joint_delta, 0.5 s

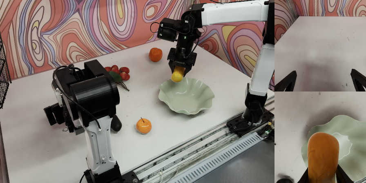R joints 39 94 80 -71 8 86, 258 -127 139, 14 -5 -99, -74 -67 -7, 42. L joints -1 88 19 44 -11 -3, 375 330 70, 89 18 -42, 19 -98 -3, 95. Camera -301 385 659, 66 -38 -64, -50 -87 1

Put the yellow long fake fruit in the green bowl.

R552447312651502530495
